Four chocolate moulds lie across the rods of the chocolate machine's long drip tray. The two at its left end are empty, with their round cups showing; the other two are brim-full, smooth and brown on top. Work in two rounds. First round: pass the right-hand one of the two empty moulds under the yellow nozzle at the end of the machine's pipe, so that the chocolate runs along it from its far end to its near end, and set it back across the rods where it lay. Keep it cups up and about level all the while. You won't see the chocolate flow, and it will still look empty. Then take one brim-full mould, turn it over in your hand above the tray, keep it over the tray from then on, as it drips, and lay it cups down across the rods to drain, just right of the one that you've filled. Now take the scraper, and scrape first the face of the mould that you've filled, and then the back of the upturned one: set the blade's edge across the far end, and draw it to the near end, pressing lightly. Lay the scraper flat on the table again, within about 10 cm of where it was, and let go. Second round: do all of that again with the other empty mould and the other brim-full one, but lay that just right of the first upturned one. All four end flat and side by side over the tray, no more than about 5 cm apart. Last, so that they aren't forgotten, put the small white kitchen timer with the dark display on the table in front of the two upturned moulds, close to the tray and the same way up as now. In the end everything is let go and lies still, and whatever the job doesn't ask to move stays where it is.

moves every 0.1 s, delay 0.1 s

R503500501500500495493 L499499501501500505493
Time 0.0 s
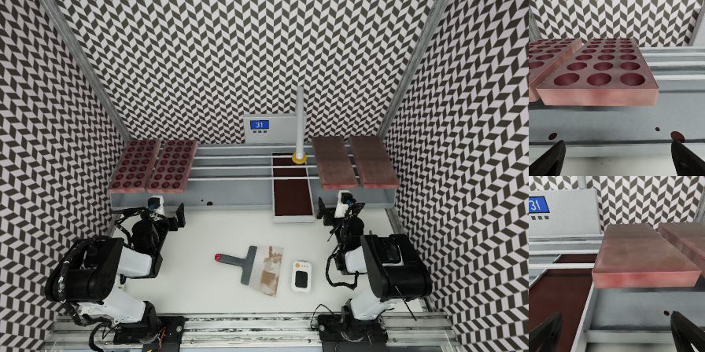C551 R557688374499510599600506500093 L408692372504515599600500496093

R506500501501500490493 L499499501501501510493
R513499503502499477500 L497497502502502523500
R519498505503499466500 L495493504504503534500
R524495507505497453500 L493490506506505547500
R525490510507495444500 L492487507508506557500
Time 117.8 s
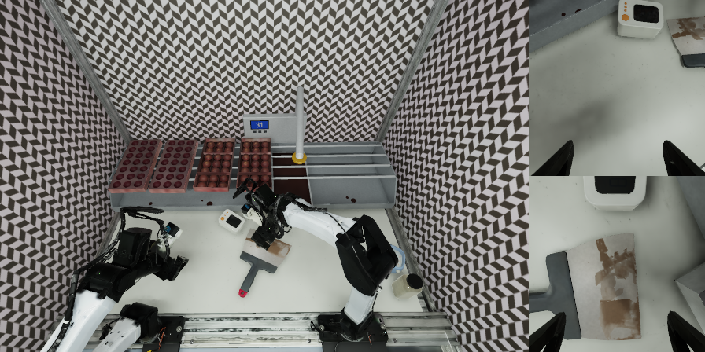C551 R498703343476596517555499584087 L427690323532579552587498450078

R517485491502496502500
R508489495502497501500
R503491498502497501500
R502490500503498502500
R502490501503498502500
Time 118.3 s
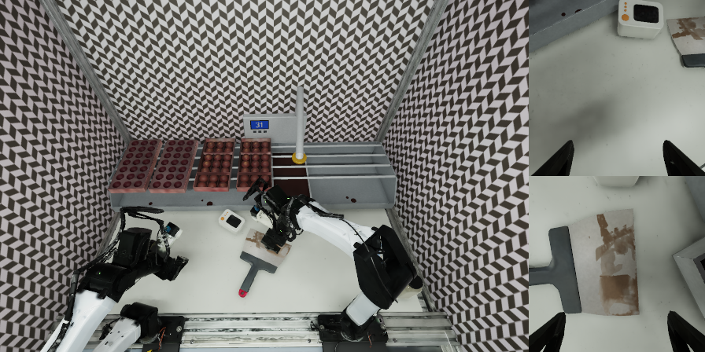C551 R504700340476596516553499585087 L427690323532579552587498450078

R501490501503498502500
R501490501503498502500
R501493501
R501497500
hold
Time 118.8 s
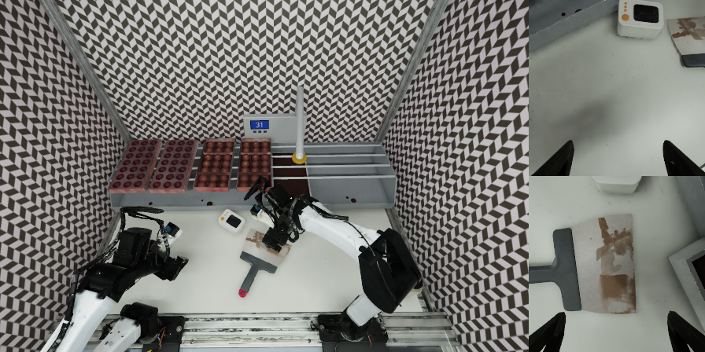C551 R504698340474595518552498586087 L427690323532579552587498450078

hold
hold
hold
hold
hold
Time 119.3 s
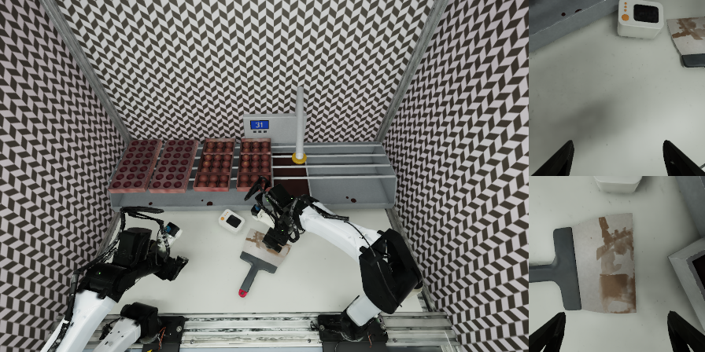C551 R504698340474595518551498586087 L427690323532579552587498450078

hold
hold
hold
hold
hold
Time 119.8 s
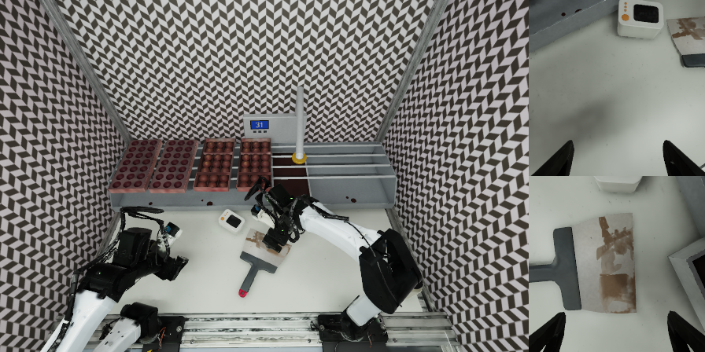C551 R504698340474595518551498586087 L427690323532579552587498450078

hold
hold
hold
hold
hold
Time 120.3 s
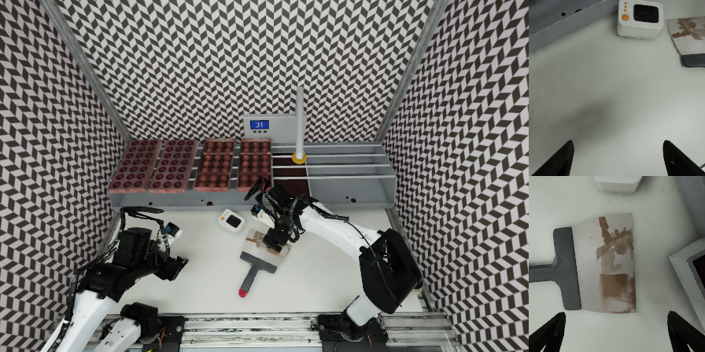C551 R504698340474595518551498586087 L427690323532579552587498450078

done
